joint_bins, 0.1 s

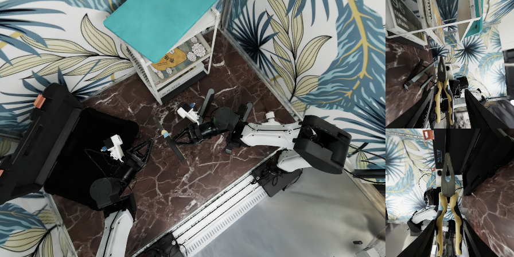R joints 28 93 36 53 -46 80, 296 -1 205, 24 97 -5, 11 -8 -99, 51. L joints -15 91 35 58 54 -82, 337 74 228, 36 -93 3, -16 -3 99, 54. Camera 177 24 814, 20 -16 -97, -56 -83 2

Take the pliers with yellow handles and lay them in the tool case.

129 129 128 129 128 129 25 128 129 128 130 129 126 147
